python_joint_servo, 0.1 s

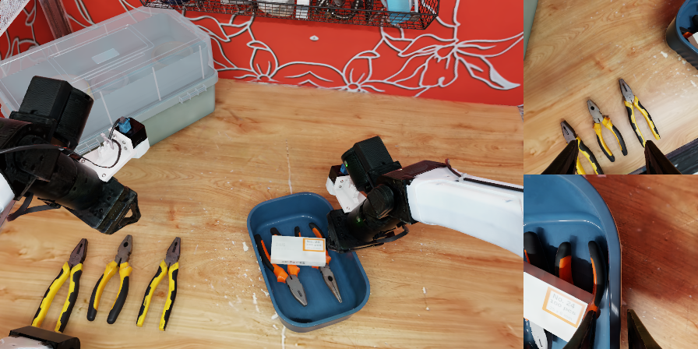R joints 32 100 60 -33 -9 8, 297 -98 45, 16 27 -95, 41 -89 -18, 28. L joints -5 61 59 -64 9 20, 230 257 187, 36 -18 -92, -46 -89 -1, 61. Camera -109 1 724, 62 7 -78, 13 -99 1
right.servo_j([0.550, 1.746, 1.046, -0.582, -0.151, 0.148])
right.gripper.move(0.028)
left.servo_j([-0.094, 1.069, 1.022, -1.124, 0.152, 0.357])
left.gripper.move(0.061)

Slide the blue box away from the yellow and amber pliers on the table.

right.servo_j([0.550, 1.746, 1.024, -0.580, -0.151, 0.149])
right.gripper.move(0.027)
